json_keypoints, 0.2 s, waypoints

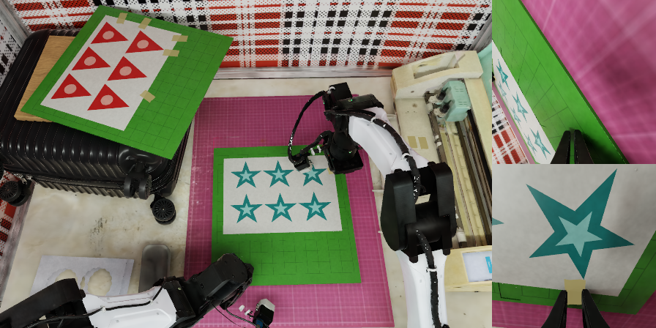R 458 -197 19, 1 -1 -100, 97 23 0, 17. L 206 19 18, 47 -47 -75, -53 53 -66, 3. Camera 9 -13 902, 46 4 -89, 1 -100 -4
{"right": {"points": [457.1, -196.0, 138.9, 439.9, -201.4, 18.8, 475.9, -193.1, 19.0]}, "left": {"points": [150.5, 75.6, 108.5, 200.3, 25.5, 10.8, 212.5, 13.2, 26.0]}}

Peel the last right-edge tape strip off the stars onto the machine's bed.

{"right": {"points": [460.9, -209.9, 138.1, 445.9, -199.5, 19.0, 466.9, -194.4, 18.8]}, "left": {"points": [149.5, 78.3, 105.6, 198.0, 30.2, 6.3, 210.3, 17.6, 21.0]}}
